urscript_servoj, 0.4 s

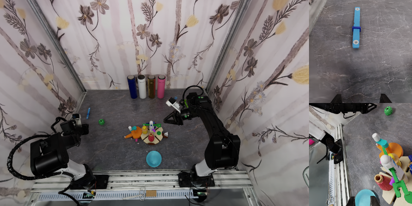R joints 4 88 78 -80 -65 -53, 249 -132 257, -6 90 -42, 82 -19 -54, 17. L joints 29 87 27 21 15 9, 344 433 48, 79 11 -61, 16 -99 4, 42. Camera -141 -59 877, 64 -1 -77, -2 -100 0
servoj([0.0649, 1.5274, 1.3609, -1.3960, -1.1304, -0.9259]) # right
rq_move(212) # right
servoj([0.5001, 1.5245, 0.4719, 0.3710, 0.2646, 0.1485]) # left
rq_move(149) # left

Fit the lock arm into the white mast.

servoj([0.4916, 1.6512, 0.5326, 0.5264, 0.2544, 0.1567]) # left
